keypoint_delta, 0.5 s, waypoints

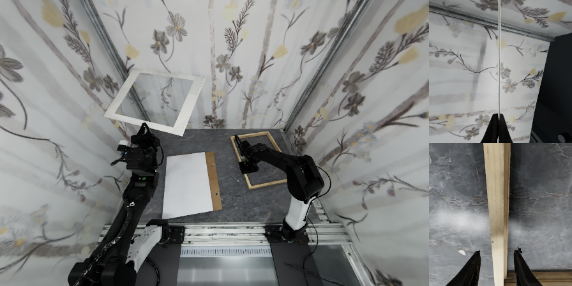R 206 760 380, 0 100 0, 98 0 18, 36. L -294 382 405, -30 -28 91, -12 -94 -33, 2. Camera 802, 1 77 63, 100 -1 0

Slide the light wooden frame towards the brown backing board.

R499518507504499496495500496 L500500500501504501499496499
